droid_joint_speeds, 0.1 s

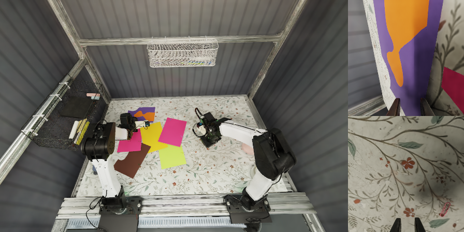R joints 24 102 64 -43 1 -5, 309 -160 46, 14 6 -99, 50 -87 2, 17. L joints 2 120 56 29 2 90, 513 315 24, 82 -1 -57, -57 0 -82, 24. Camera -79 23 821, 62 2 -79, -1 -100 -3

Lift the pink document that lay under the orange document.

[0.12, 0.31, 0.39, -0.06, -0.07, -0.25, 0.82, 0.00, -0.20, -0.12, -0.11, 0.00, 0.00, 0.74]
